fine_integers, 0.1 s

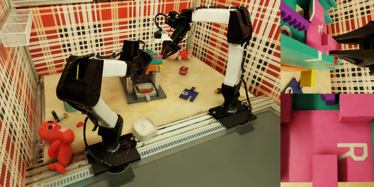R 317 -92 211, 8 54 -84, 99 -14 0, 19. L 245 30 240, 58 -77 -28, -11 -41 91, 31. Camera -517 394 640, 75 -32 -58, -39 -92 0
31718,-9214,21129,-20360,-17648,-6086,1869,24477,3020,23984,18835,2907,6769,3089

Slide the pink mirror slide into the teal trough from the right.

31858,-8817,21359,-20137,-17670,-6299,3362,24476,3027,23968,18838,2905,6772,3186
